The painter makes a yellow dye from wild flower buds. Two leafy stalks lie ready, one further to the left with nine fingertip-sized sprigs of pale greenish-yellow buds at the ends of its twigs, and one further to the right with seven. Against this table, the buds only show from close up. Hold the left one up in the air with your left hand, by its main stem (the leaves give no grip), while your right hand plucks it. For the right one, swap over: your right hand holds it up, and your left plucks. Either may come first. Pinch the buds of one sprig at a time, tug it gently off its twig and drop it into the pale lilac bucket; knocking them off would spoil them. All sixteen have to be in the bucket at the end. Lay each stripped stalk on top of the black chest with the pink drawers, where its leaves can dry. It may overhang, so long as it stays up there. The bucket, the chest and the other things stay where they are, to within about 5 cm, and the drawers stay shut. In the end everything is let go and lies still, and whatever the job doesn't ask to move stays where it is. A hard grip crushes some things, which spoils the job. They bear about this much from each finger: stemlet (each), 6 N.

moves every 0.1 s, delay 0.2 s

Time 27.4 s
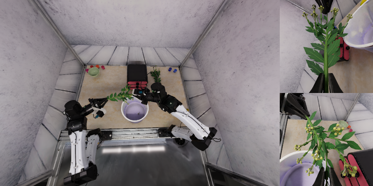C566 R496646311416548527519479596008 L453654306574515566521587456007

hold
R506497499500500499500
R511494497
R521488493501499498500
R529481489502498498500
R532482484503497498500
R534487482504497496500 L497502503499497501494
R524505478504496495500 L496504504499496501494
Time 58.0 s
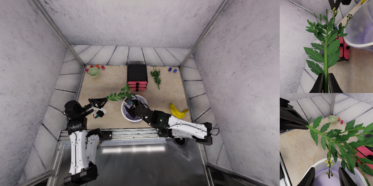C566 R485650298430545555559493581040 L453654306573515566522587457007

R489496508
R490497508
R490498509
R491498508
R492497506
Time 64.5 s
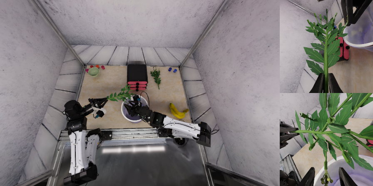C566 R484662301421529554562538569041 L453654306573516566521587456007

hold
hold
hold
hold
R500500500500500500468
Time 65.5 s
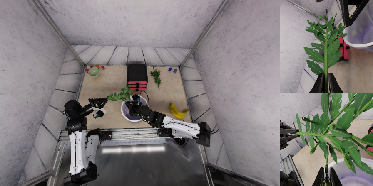C566 R483661302421529554561538569009 L453654306573516566521587456007

R504501496
R508501492
R516501485
R522502480500500499500
R522506480 L498501502
R519511482500501496500 L498502503
R516516485500501495500 L498502503
R515519486500501494500 L498501502
R514517488500501494500 L498501502
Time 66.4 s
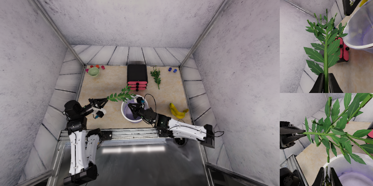C566 R489657296420525554560538571009 L454653306574515565521587456007

R513514489500501495500
R512514491500501495500
R512517491501501494500
R511518491502500493500
R510518492503500493500
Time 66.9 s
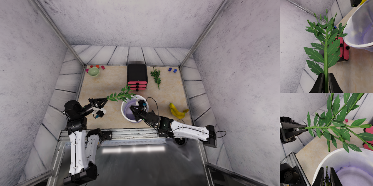C566 R492658293420526554560536571009 L453654306574515566521587456007

R508515494502500494532
R507513496501500495532
R506512496500500496518
R506512496500500496500
R506512496500500496500
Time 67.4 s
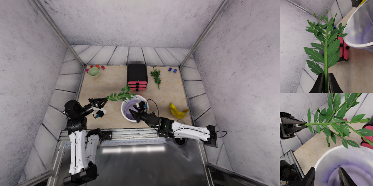C566 R493660292421526555561533573040 L453654306574516566521587456007

R505511497499501496500
R503507499
R501504500
hold
hold
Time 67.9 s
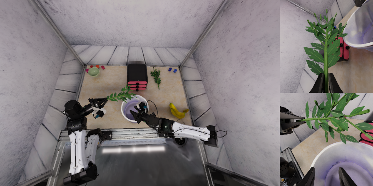C566 R495662291422529555562530572040 L453654306574516566521587456007

hold
hold
R504498496 L503500502500498498494
R509497493 L506500505498497497494
R523494498500501500508 L511502512496492494494
R535493507500502500508 L515504519493489491494
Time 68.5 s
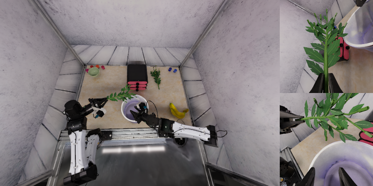C566 R495663290422530555562530572040 L454654306573515566522587456007

R532496510 L511504519494488492494
R530501518500501497500 L507500523494484491494
R525507522499500495500 L506498525495483490494
R527510528499500494500 L509500526494482489494
R516507517499497496500 L504500521495485491494
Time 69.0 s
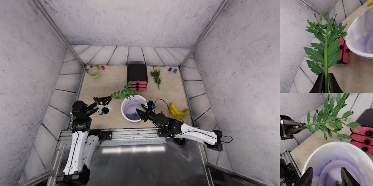C566 R506658293423526558564532570048 L459656310570515569530582452007

R515505515500496496500 L503499522495484491494
R516505518500495497500 L504498522496483490494
R523505526500497497500 L509499523495483489494
R515503517501497498500 L504499519496486491494
R511507514500495497500 L501497520497484490494
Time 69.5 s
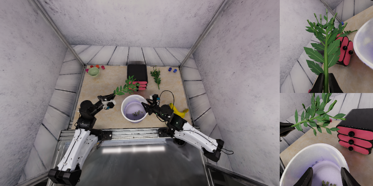C566 R518661307429531563571530564048 L465657317561516577545574449007

R511511516500496497500 L503495520497483489494
R520515527500500496500 L509494520497483488494
R512511519501499497500 L505492517499486490494
R509508518503498498500 L502489519499484489494
R512507522504500498500 L503484519500484488494
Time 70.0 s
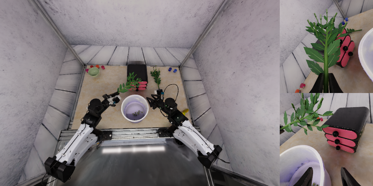C566 R526665317434536566575528560048 L469661323553521582555565448007

R518512530504502498500 L508482521500483486494
R513507523504501498500 L505480517502487488494
R511507522505501498500 L504478517502485487494
R512507524506502498500 L505477518501485486494
R517513531505504497500 L511478520500484485494
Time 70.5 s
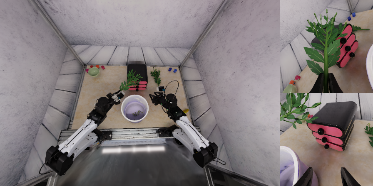C566 R534673327440541569580525554048 L472666329540526588567557452007

R513509524504503498500 L506481516501487487494
R512508524505503498500 L505482516501486487494
R513508526507503498500 L505482516500485486494
R519515533506505497500 L511481519499484485494
R514510525505504497500 L507483515501487487494
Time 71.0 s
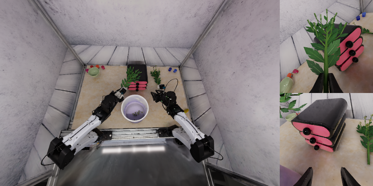C566 R539680336447543573585522549048 L475666335530528591578548460007

R514507525506504497500 L506486515500486487494
R516507528507505497500 L506488515499485487494
R521516534506507496500 L512487518498484486494
R517511526505506496500 L508489513499487488494
R516508526506506496500 L506492513498487489494
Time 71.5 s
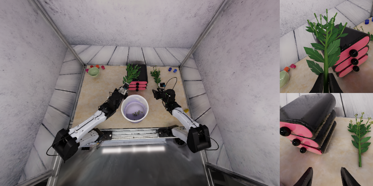C566 R545689345454545577589518542048 L480665341520529593587538469007

R517507529508507496500 L506494513496486488494
R522515535506508495500 L511493517495485487494
R518509529506507496500 L508494511497488490494
R518503531508507496500 L507497511497487490494
R518500536510507496500 L507499512496486490494
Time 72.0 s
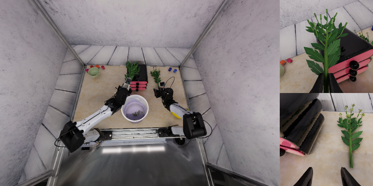C566 R550700352463549579593514535048 L484664347512533594594527479007

R522508541509509495500 L513498516495484489494
R518504531507507496500 L509498511497488491494
R518504531507507496500 L508502511496487491494
R518502532508507496500 L507504512495486491494
R519507534507507495500 L511502515495485490494
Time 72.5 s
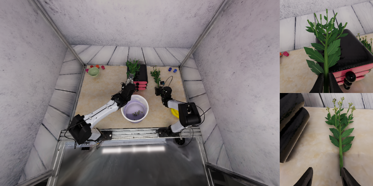C566 R556710361474551582596508526048 L489665353503538592598517490007

R515505524506505496500 L508503509497489492494
R512498519506504497500 L504509503498491494494
R510493517506503498500 L501513502499492496494
R509494517506503498500 L503513503500492496494
R509497515505502499500 L505511504500493497494
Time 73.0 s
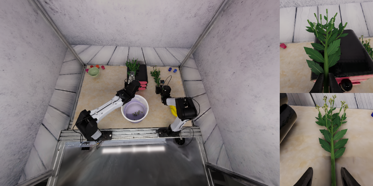C566 R560715368482550585598503519048 L491668357496545589600507501007

R508499512504502499500 L504505503501494497494
R507497511503501499500 L503501502503495497494
R505494510504501499500 L501501501503496498494
R504493510504500499500 L501503500504497498494
R504495508503500499500 L501506500503497499494
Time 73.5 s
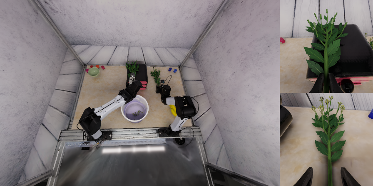C566 R562716371484549586599502517048 L492674358493548587600505505007

R504495508503500500500 L501508500503497499494
R503496507 L501507500503497499494
R502498504 L501506500503497499494
R500499502 L500504499503497500494
L500503499503497500494
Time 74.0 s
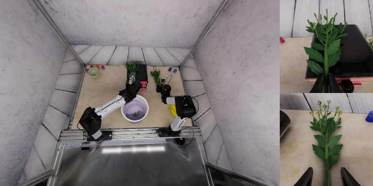C566 R563714373486547587599501516048 L492675359493547588600504506007

L500503499502497500494
L500504499502498500494
L500503499
L500502500
hold
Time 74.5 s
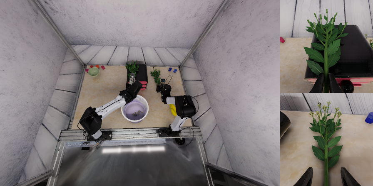C566 R563714373485546588599501516048 L492675359492546588600504507007

hold
hold
hold
hold
hold
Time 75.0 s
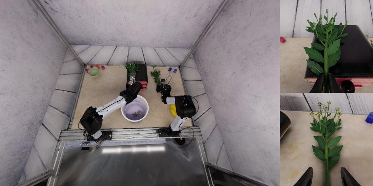C566 R563714373485546588599501516048 L492676359491545589600504508007

R500503500 L502500500
R499506500 L504500499
R499506500 L504500500
R499506501 L504500500
R499505501 L503498501
R499503501 L503498501
R499503501 L502497501500499500524
R499504501 L502497501500500500524
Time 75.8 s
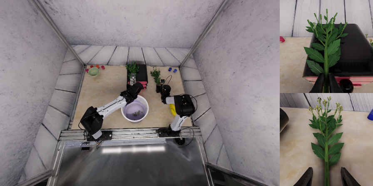C566 R563717373485547587599501516048 L493677358491545589600504508007

R499506500 L502497501500500500518
R499506500 L501496501
R499505500 L501496501
R499505500
R499507499
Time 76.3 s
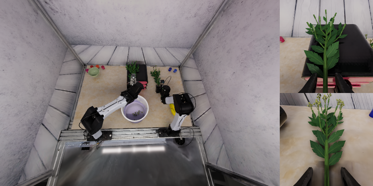C566 R563720374485547587599501516048 L494676359491545589600503508029

R499507499 L499502500
R499507499
R499507499
R499508498
R499511497
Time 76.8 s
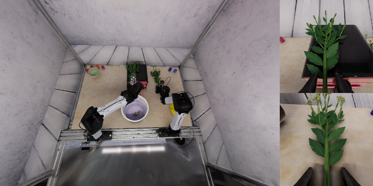C566 R563722374485546587599501516048 L494676359491545589600504508029

R499513496
R500500500500500500500 L500500500
R500500500500500500500
hold
hold
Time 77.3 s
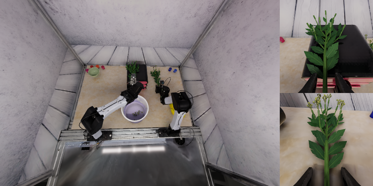C566 R563722375485543589599501516048 L494676359491545589600504508029

R500501499499500500460
R500501499499500500460
R500501499499500500472
R500501499499500500493
R500501499499500500494
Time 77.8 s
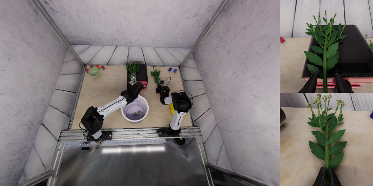C566 R563722375485542589599501517008 L494676359491545589600504508029

R500501499499500500494
R500501499499500500494
R500495499 L500495497
R500489499 L500490494
R503471495501498499494 L499477484499501499511
R506454493503496498494 L499463475499503496511
R511445489507493496494 L495458469499506492506
R513445486510490494494 L491457468498508489500
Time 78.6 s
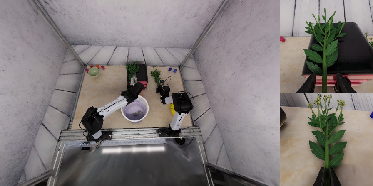C566 R563719374484544588599501517007 L495676357491547588600506507037

R512455481509488492494 L490465469496510487500
R505474485506489494494 L493486477495509491500
R502472485507488494494 L496498477493510493500
R503467485508487493494 L497502476492512493500
R508458481510486492494 L495497472491514491500
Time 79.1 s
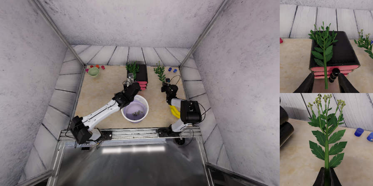C566 R570701371480537591597493525007 L493661347503547588600494499040

R504463486510489494494 L494492477494511491500
R501464484510487494494 L493487477495511489500
R499469481509485493494 L493490476493512489500
R500467478509484492494 L493494474492513490500
R500460474512483491494 L492489469491515488500
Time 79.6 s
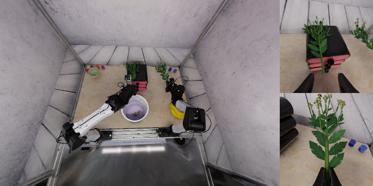C566 R575689366471530591593484534007 L493658339518552584598485488040

R493460471513480490494 L492487464491517486500
R488471476511483492494 L494491469492514488500
R483476473511482491494 L494490467491515488500
R480479469511480490494 L495491464490517487500
R477478463513479489494 L492490459489519485500
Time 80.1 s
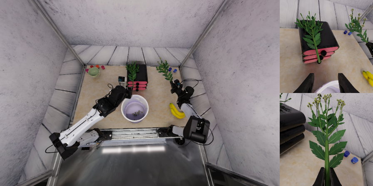C566 R578675358459521589584470545008 L490652329537553576592471475040

R474476461516478488494 L492486454489521484500
R468480460516477488494 L494485454489521484500
R467485460515477488494 L497487456489521485500
R465488459515477488494 L499494464491518489500
R464490458515478488494 L501498471492515491500
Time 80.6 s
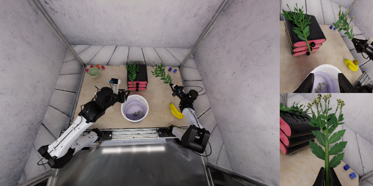C566 R573667347444513582569454555008 L487646318557551565582455464040

R473495469510483491494 L502501479494511494500
R472498470510484491494 L502502485496507496500
R470500469510483491494 L501502489497505497500
R474502473508486493494 L501501491498504497500
R470501471509485493494 L500500492499503497500
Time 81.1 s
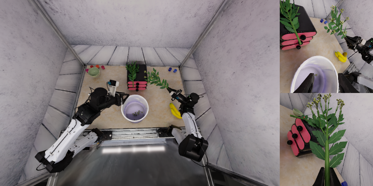C566 R562661334428508569548434558008 L487644310569550552572445458040

R470503471508485493494 L500500492499503497500
R471504472507486493494 L499499494500502498500
R474504474506488494494 L500497497
R478506478504490495494
R481508481503491496494
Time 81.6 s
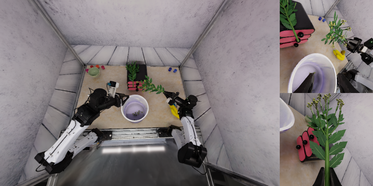C566 R553659324418507557532423555008 L487644308571550550570443457040

R484508484502492497494
R486508487501493498494
R488507488501494498494
R488506488501494499494
R489505488501494499494
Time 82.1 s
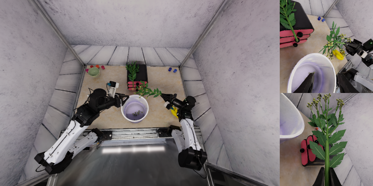C566 R548659318414508551523418552008 L487644308572549549569442457040

R488505488501494499494
R490505490500495499494
R492505492500496499494
R495505494
R496505495
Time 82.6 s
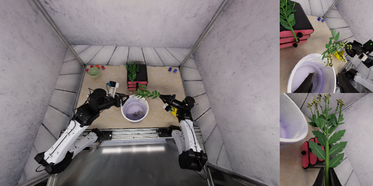C566 R545659316412508548519416550008 L488644308572549550569442457040

R496504495
R496504495
R496503495
R497503497
R498502498
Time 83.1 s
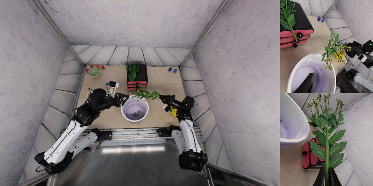C566 R545660315412509547518416551008 L488644308572549550569442457040

hold
hold
hold
hold
hold
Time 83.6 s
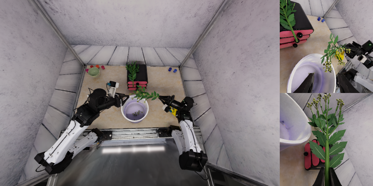C566 R544661314411509545518416552008 L488644308572549550569442457040

L505500501501499500500
L509500502503498500500
L515503506
L518506509
L517506511
L514505510
L512502507
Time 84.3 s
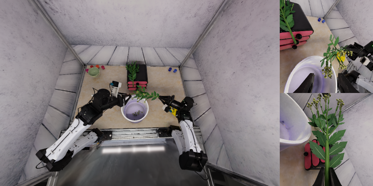C566 R544661314411509545518416552008 L491646310571549551570444457040

L509499504
L509499503
L509500503
L509502503
L509503503
